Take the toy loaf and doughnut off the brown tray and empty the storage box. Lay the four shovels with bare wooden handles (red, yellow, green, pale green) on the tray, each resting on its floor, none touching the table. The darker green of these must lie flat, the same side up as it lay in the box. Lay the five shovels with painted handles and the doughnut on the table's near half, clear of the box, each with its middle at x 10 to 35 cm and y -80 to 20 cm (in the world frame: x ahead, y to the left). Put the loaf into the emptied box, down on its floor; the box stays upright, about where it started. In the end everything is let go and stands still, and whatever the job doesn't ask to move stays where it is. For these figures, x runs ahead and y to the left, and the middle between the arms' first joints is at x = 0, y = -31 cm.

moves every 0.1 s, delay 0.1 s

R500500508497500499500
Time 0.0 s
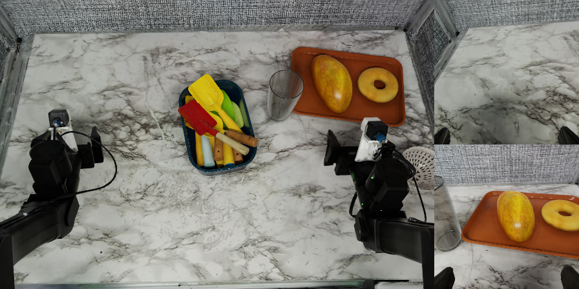C566 R578697344495527596600503505092 L418699345483542589598512513092

R501501516494499499500
R502500529487498497500
R502501538481497496500
R502507541472496495500
R503518538464495494500
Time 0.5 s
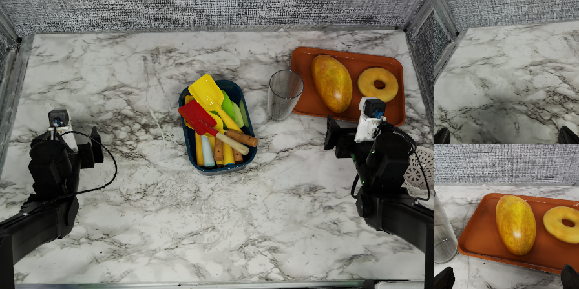C566 R578693355494535594600501506092 L418699345483542589598512513092

R503527532457495493500
R503531527453494493500
R503532522452494493500
R503530517453494493500
R504529511456495493500
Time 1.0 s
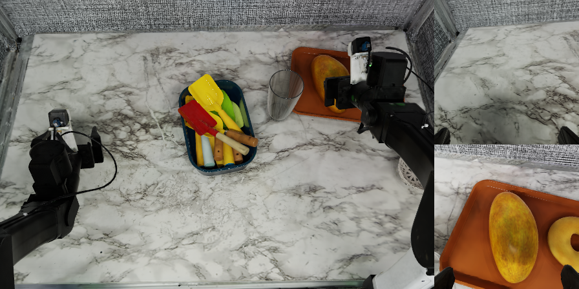C566 R578693378494569572599495513092 L418699345483542589598512513092

R503527506459495494500
R503523500464496494500
R503520496469497495500
R503517489475498496500
R502514487480498497500
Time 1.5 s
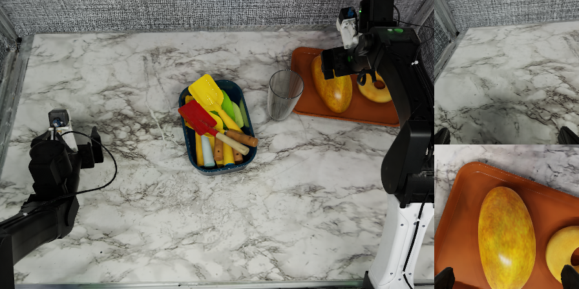C566 R579697391497590544598493519092 L418699345483542589598512513092

R501513486484499498500
R500510489487499498500
R500509489490499499500
R499508489492499499500
R499507489494499499500
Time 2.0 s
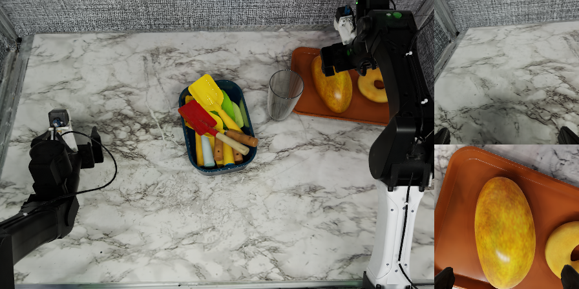C566 R580699390499594533598494521092 L418699345483542589598512513092

R499506492495499499500
R499505494496499499500
R499505496497499499500
R499504498
R499502500
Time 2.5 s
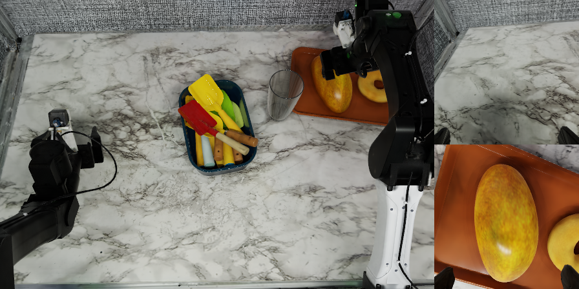C566 R580701388499596529597494522092 L418699345483542589598512513092

hold
hold
hold
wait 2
R500509505499499500500
R500519509498497500500
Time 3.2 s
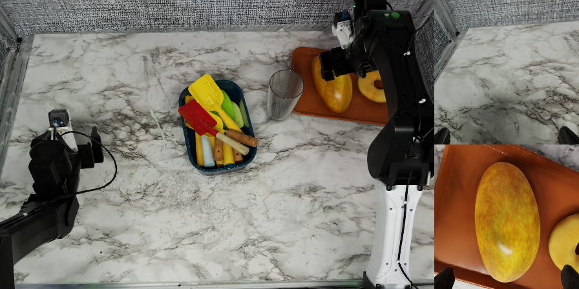C566 R580701388500596528597494522092 L418699345483542589598512513092

R500533511497497500500
R500543508496498500500
R500539506497499500500
R500531509
R500524508
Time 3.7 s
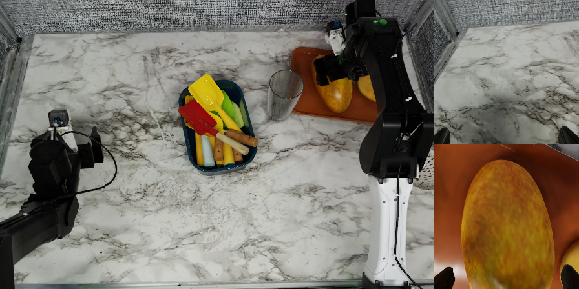C566 R580713391500597525597494525092 L418699345483542589598512513092

R500521507
R500516504
R499512502
R499508501
R500506500
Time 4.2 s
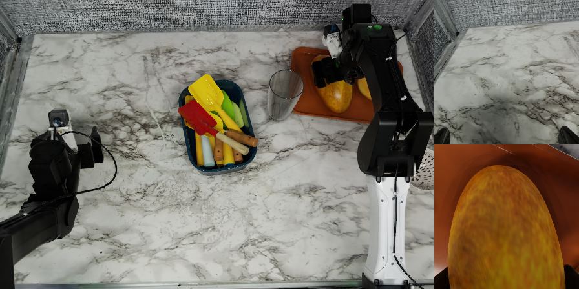C566 R580718394500597526597494525092 L418699345483542589598512513092

R499506499
R499506499
R499506499
R500505498
R500502500
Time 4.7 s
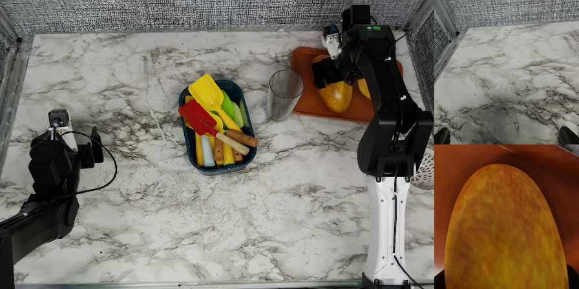C566 R580719393500597526597494525092 L418699345483542589598512513092

hold
hold
hold
R500499500500500500468
R500499500500500500468
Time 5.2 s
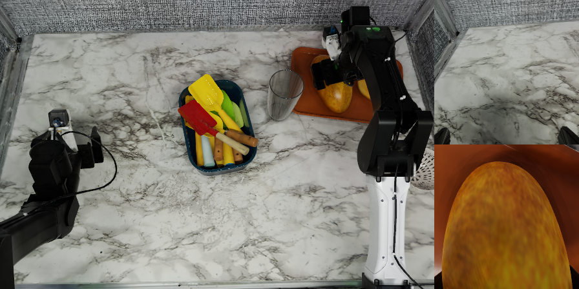C566 R580720393500597525597494525086 L418699345483542589598512513092

R500499500500500500481
R500498500500500500482
R500498500500500500482
R500498500500500500482
R500488500501500500490
R500477501503500500490
R500461499505500500490
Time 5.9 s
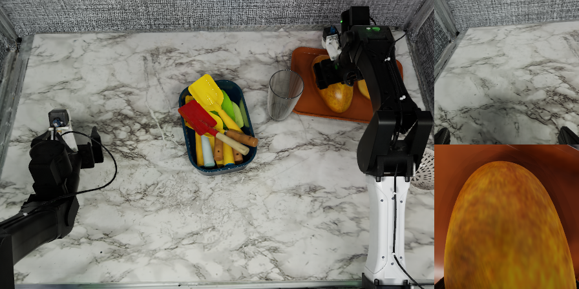C566 R580719393500597525597494525079 L418699345483542589598512513092

R499448496508500500490
R496439479506500500490
R493432464505500500490
R488439448504501500490
R485453437502501500490
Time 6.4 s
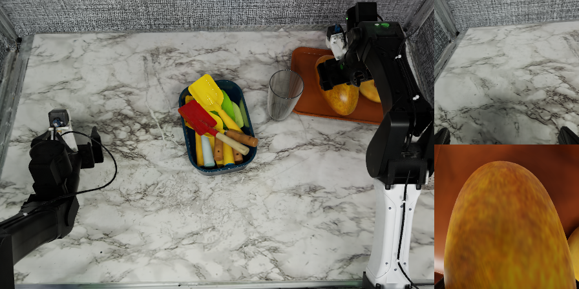C566 R579708384500597523597494525079 L418699345483542589598512513092

R483469428
R484478428504502500490
R485482429506503500490
R485482432508504500490
R481485435509504500490
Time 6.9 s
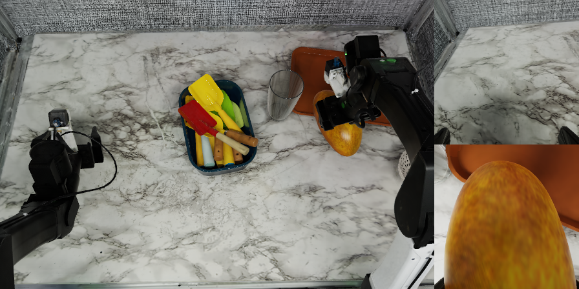C566 R573701351499598518596496527079 L418699345483542589598512513092

R478490434508504500490
R469500441507504500490
R464509448506505501490
R458520466506506501490
R456528479505508501490
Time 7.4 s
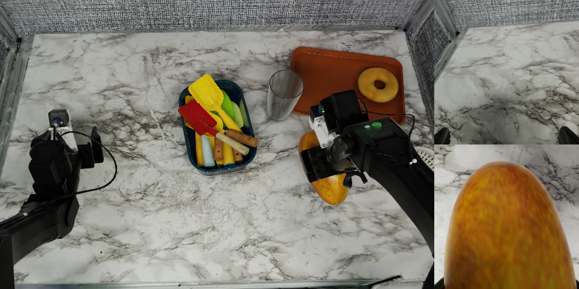C566 R561702323500598521595494530079 L418699345483542589598512513092

R462529493506509501490
R469530499506509501490
R484528503506509501490
R493525504505508501490
R499519506505506501490
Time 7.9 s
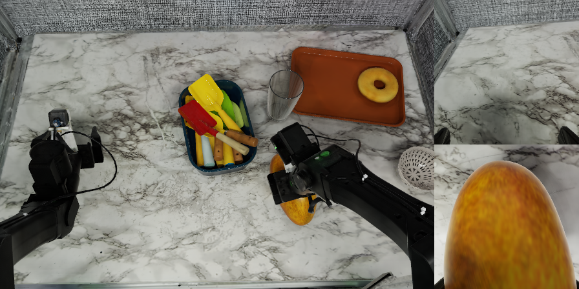C566 R546714317501598521596493527079 L418699345483542589598512513092

R501516506505505501490
R501510504505503501490
R502505503504503501490
R502502502503502500490
R502501501503502500490
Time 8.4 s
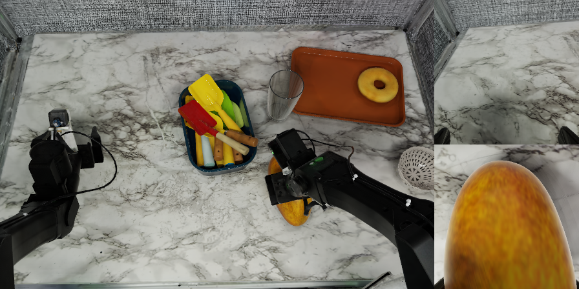C566 R546719318500597524597494524079 L418699345483542589598512513092

R503501500
R503501499
R503500499
R502498500
R501497501
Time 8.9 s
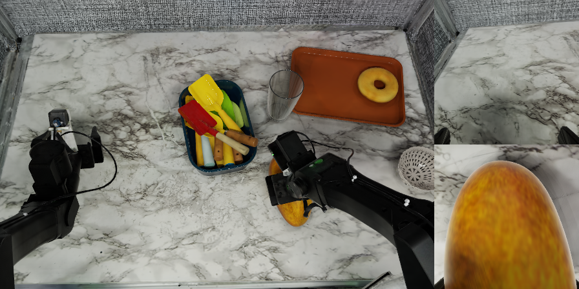C566 R546720318501597525597493523079 L418699345483542589598512513092

R500497501
R500497501
R500497501
hold
hold
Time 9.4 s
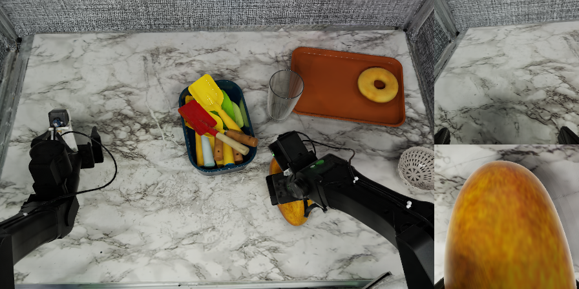C566 R547720318501597526597493522079 L418699345483542589598512513092

hold
hold
R500500500499500500514
R500500500499500500513
R500500500499500500511
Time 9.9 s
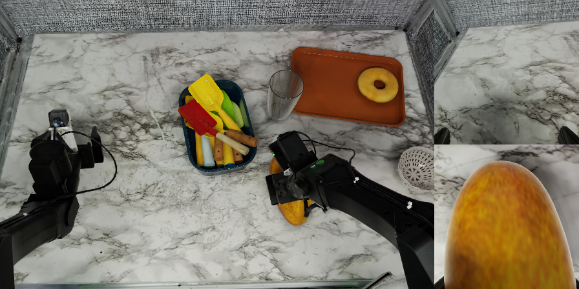C566 R547720318501597526597493522085 L418699345483542589598512513092

hold
hold
hold
R499489500
R498479500
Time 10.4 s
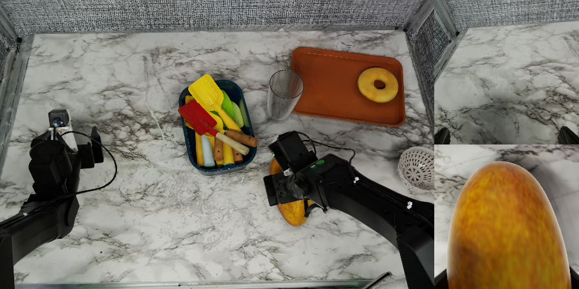C566 R547720318501597526597493522090 L418699345483542589598512513092

R497460501
R497447500
R504447503
R511455504498501499500
R528474518497504499500
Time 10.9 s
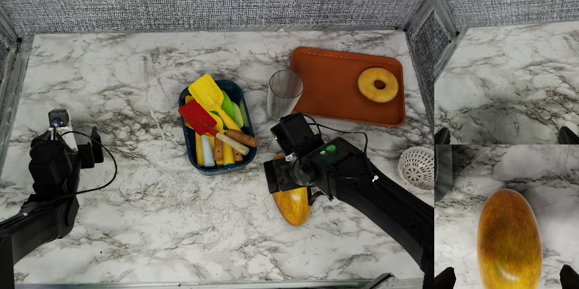C566 R545702322499596530597494522090 L418699345483542589598512513092

R542486532496506499500
R552498548497508500500
R551508557498507501500
R549513561499507502500
R548513565501508503500
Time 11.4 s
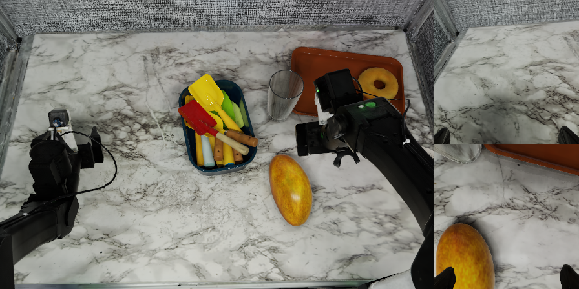C566 R563697339504596527600493507090 L418699345483542589598512513092

R547510569503508504500
R548510571504509504500
R548511569504509504500
R548513568503510504500
R546515561502508503500
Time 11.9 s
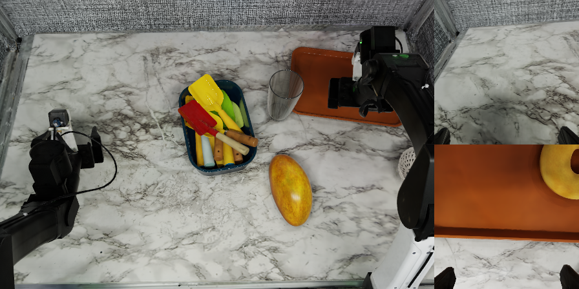C566 R585700368507595531599496490090 L418699345483542589598512513092

R544516555501507503500
R534516540499505503500
R525515530497503503500
R514515515495501503500
R507515507495500503500
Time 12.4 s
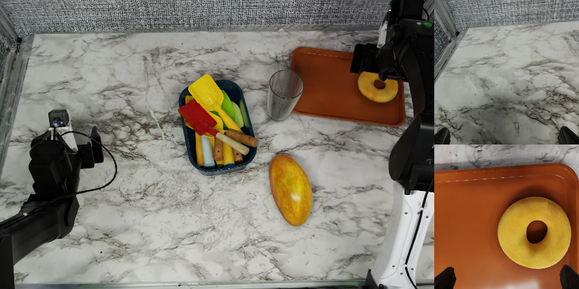C566 R601702390509593535598498479090 L418699345483542589598512513092

R501516498494499503500
R500515496495499503500
R500514497496499503500
R500513498497499503500
R500513500498499502500
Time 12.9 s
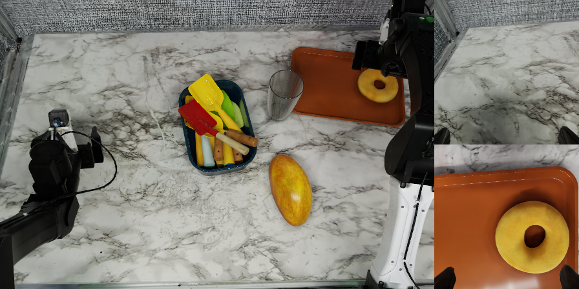C566 R602702391508594532598498479090 L418699345483542589598512513092

R501513501
R501512501
R500508501
R500502501
R500498502
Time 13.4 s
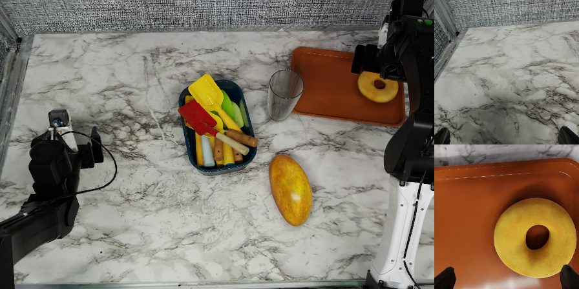C566 R602706390507595530598499480090 L418699345483542589598512513092

R500497502
R500497502
R500497501
R500498501
R500498501
hold
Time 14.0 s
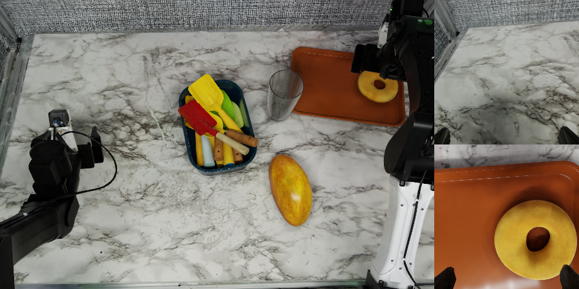C566 R602706391507595531598500480090 L418699345483542589598512513092

hold
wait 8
R501508501499500500467
R503516504498501500467
R504529506498501501482
R505541508497501501500
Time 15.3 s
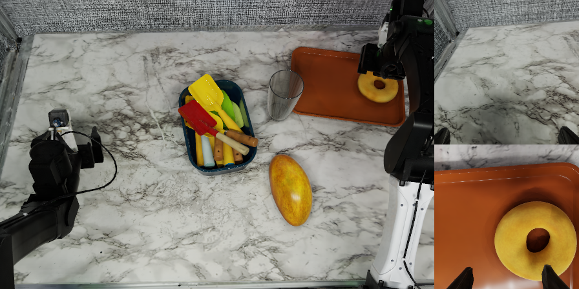C566 R602706392507595531598500480059 L418699345483542589598512513092

R504546505496501501500
R504544505497501501500
R504535504
R504529504
R503524502
